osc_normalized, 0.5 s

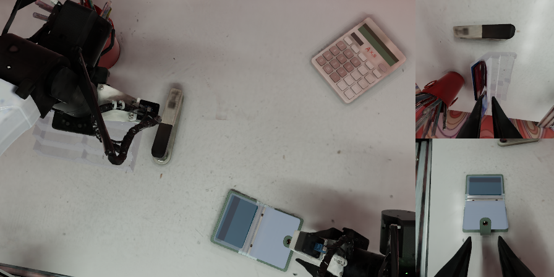R 173 -170 48, 13 65 -75, 98 -21 -1, 43. L 334 224 150, 13 1 -99, -99 0 -13, 14. Camera 158 -5 817, 23 6 -97, 18 -98 -1

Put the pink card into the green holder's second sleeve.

[0.000, 0.000, 0.000, 0.000, 0.000, 0.000, 0.03, -0.006, -0.005, -0.091, 0.008, -0.039, -0.003, 0.69]
